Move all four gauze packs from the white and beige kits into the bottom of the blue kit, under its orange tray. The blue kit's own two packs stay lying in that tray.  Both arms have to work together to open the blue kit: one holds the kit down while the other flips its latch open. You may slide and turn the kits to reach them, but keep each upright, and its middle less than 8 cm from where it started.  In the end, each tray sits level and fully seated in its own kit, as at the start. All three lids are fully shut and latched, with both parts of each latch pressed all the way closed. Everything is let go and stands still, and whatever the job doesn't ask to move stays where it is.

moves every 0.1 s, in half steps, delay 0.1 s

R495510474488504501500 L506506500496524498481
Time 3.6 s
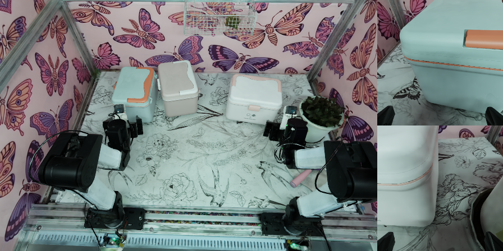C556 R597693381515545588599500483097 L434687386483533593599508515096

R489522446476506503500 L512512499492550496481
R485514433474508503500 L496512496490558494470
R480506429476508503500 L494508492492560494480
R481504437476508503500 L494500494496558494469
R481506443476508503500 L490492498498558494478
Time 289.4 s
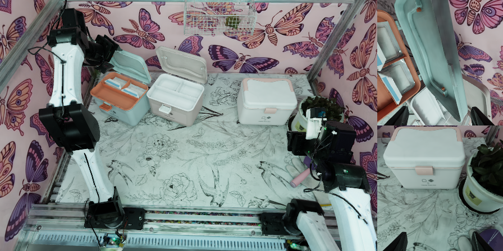C556 R594660347504557582600500495070 L433638420534571561555432548065

L502500508
L500494502
hold
hold
hold
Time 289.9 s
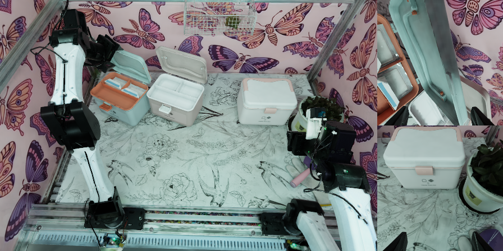C556 R594660347504557582600500495070 L433639422535570562555431547065

L513506523
L526514549502498500500
L531524555
L530538543
L524538531494496498500
L515528525
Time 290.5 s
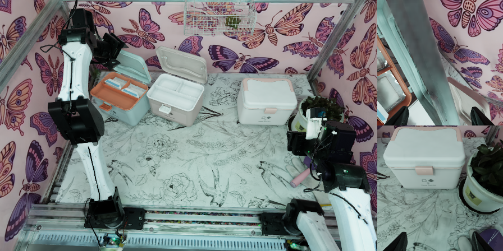C556 R594660347504557582600500495070 L437642429536569563556430545065

L509518524500496500483
L509512520502498502483
L502508506502500502486
L496506492502500502495
L485506471502500502500
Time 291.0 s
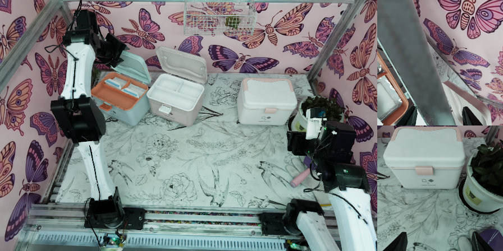C556 R594660347504557582600500495070 L438644432536568564555429544046

L480492451506502502500
L469488439510502500500
L469486443518502497500
L471490447526502493500
L474494451532502490500
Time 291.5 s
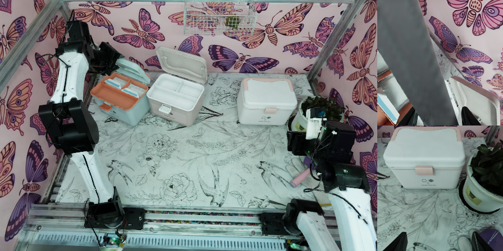C556 R594660347504557582600500495070 L433647423538565566554427541045

L476498453535504488500
L478500459539504488500
L482500465541504488500
L484498469542504490500
L489494473544504490500
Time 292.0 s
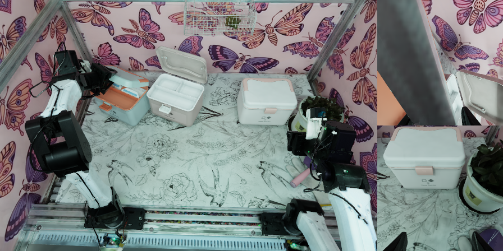C556 R594660347504557582600500495070 L427656411542553574547418532045

L489492477544504490500
L491492478542504490500
L493492480540504490500
L495500480533502488500
L497510480527502489500
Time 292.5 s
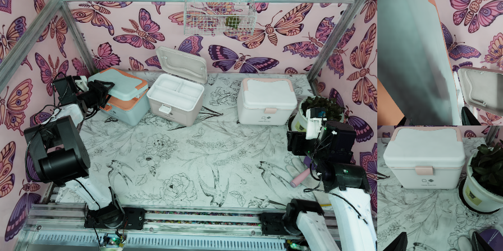C556 R594660347504557582600500495070 L424665405546537581540410519045

L501514482520502491500
L505520484514504491500
L501514480508504494500
L495508474504504494500
L488498469
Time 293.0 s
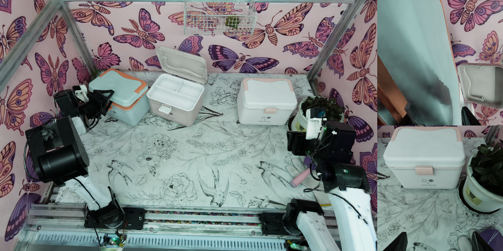C556 R594660347504557582600500495070 L423670401548528583535407511045

L488492465
L486486463504502500500
L486480463504500502500
L495482472
L503488482
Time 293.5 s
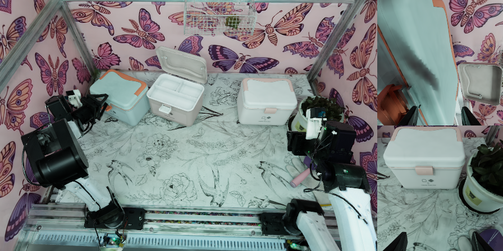C556 R594660347504557582600500495070 L418670396547527584534407511045

L511498487
L511502487
L511500489
L511500489
L510498492
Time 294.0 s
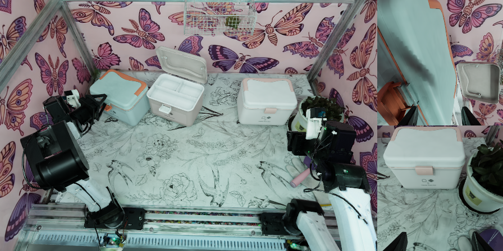C556 R594660347504557582600500495070 L418669395547526584534407510045

L506496494
L504498498
hold
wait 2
L496502500524510539500
L492504502546522576500
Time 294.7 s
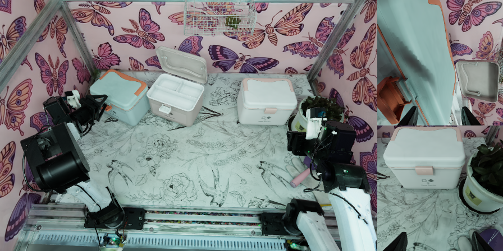C556 R594660347504557582600500495070 L418669394547526584535407509045

L490506502557528595507
L484504505559528599507
L480510507559526597508
L478514507557526595505
L478518509555524593507
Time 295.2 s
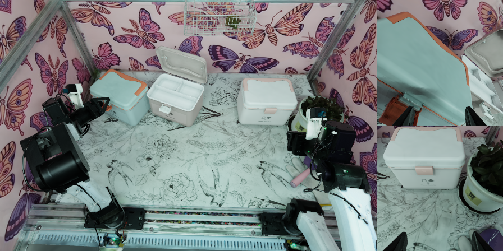C556 R594660347504557582600500495070 L418668394548525584575439475054

L476516509555524591505
L475502513554520583507
L471492517554516575505
L477512517542510550500
L481536515533506528500
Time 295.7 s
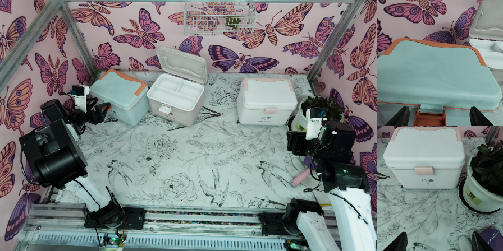C556 R594660347504557582600500495070 L416669395547522585588492453063

L488568509519502511500
L492582502512500501500
L494576500506500498500
L494570500502500494500
L492542502502498494489
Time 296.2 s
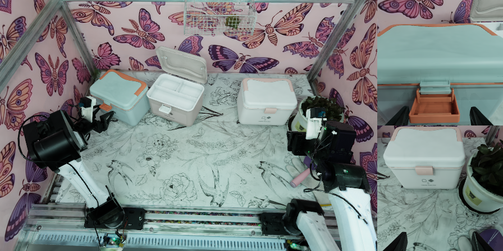C556 R594660347504557582600500495070 L416683395548519586587500451063

L492522502502498496489
L492510502500498496465
L494512502496496496471
L498520500488496495484
L500526500482498495500
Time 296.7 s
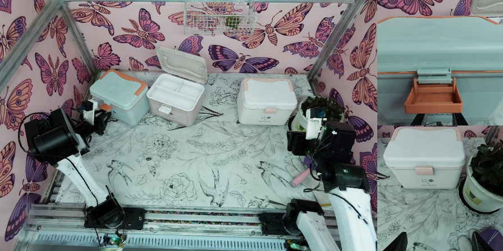C556 R594660347504557582600500495070 L416687395549518586587500451025

L500516500476496497500
L496498502478496503500
L492482506480496509500
L494482506479498511500
L496490500475498511500
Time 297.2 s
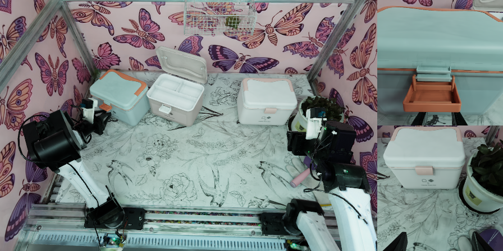C556 R594660347504557582600500495070 L416686394548527584587496451024

L498496496470498509500
L498490496471496511500
L496484496473496513500
L494472504479498515500
L493462514487500515500
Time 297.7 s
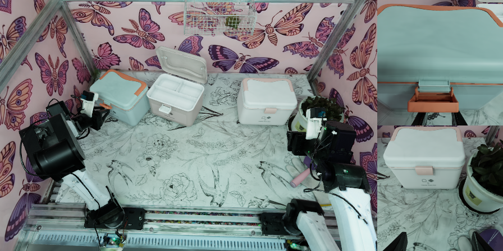C556 R594660347504557582600500495070 L415682394545541579588497452024

L496488502483498511500
L499518486474496507500
L498512490476498509538
L492488504481498513538
L489474515491500512520
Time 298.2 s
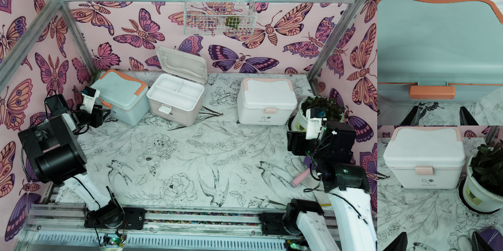C556 R594660347504557582600500495070 L415680393543552574588497452051

L492482510494498508500
L496498500494498504500
L498502498494498502500
hold
L496496504
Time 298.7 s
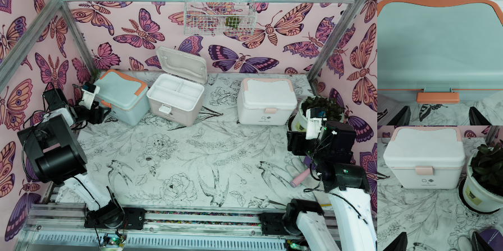C556 R594660347504557582600500495070 L415678394541556572587499451061

L496494504
L496492506
L498494504
L498496502
hold
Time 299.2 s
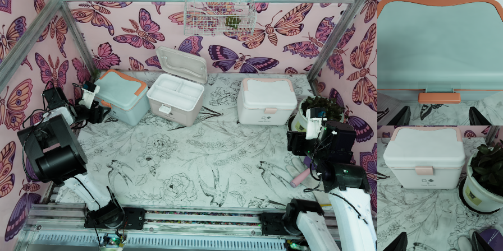C556 R594660347504557582600500495070 L414678395540557572588499452061

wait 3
L505512512488500507500
L511524523477500513500
L511526521479500511500
L506538506480498505500
L497548488482496499500
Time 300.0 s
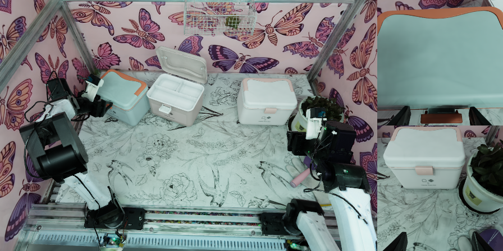C556 R594660347504557582600500495070 L416675399537561570587504450061

L497544488484498497500
L500540492488498497500
L500536494490498496500
L500528496492500498500
L500518496
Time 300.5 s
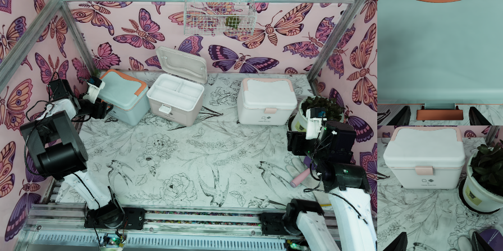C556 R594660347504557582600500495070 L416679398536565567587501452061

L502510496
L502504498
hold
hold
L500502498500500500460
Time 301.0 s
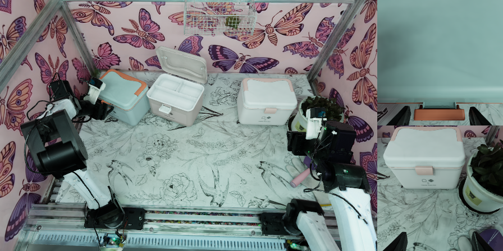C556 R594660347504557582600500495070 L416680398537566566587500451061

L502502498500500500460
L502502498500500500460
L502502498500500498460
L500502498500500498460
L502502498500500500460
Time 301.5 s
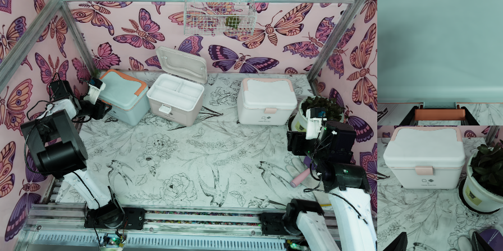C556 R594660347504557582600500495070 L416680398536566566587500451042

hold
hold
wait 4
L497512484480496507490
L497524472463494514490
L495520472455494518490
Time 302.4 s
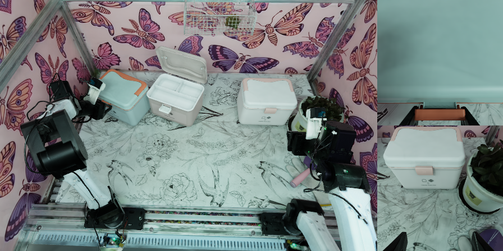C556 R594660347504557582600500495070 L416680398536567565587500452042

L493518474451496520490
L495518476453498520490
L495514478455498520490
L495514478457498518490
L495512478459498518490
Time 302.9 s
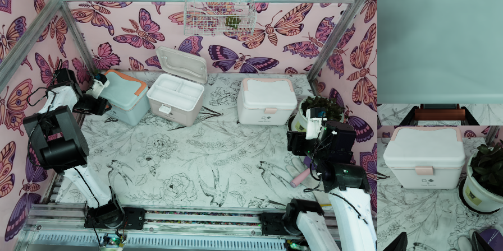C556 R594660347504557582600500495070 L416680397527583549588500452042

L493510474459498518490
L493508470459498518490
L493500480465498518490
L493492488469500518490
L492488502481500515490
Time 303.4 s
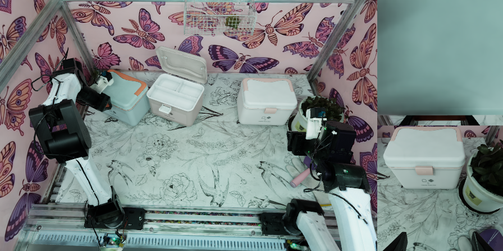C556 R594660347504557582600500495070 L416681397518592533588500452042

L495482518491502512490
L497488518502500506490
L497494522510500502490
L501498526520502495490
L504502532528502493490
